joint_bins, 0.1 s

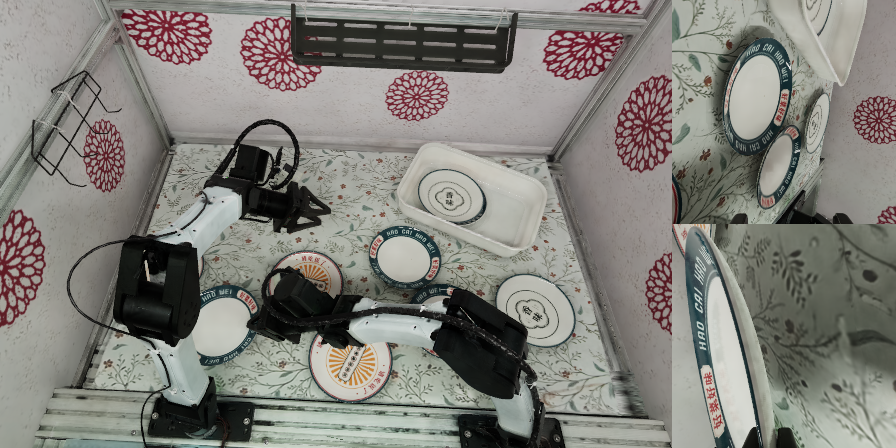R joints 66 119 75 5 -15 80, 175 218 73, 6 80 -59, -6 -59 -80, 5. L joints -9 106 79 -33 55 -37, 390 95 171, 14 -86 -48, 10 -47 87, 38. Camera -117 49 900, 56 1 -83, 5 -100 2

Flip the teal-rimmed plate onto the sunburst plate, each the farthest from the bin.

128 126 127 130 131 124 0 128 126 131 119 124 136 104
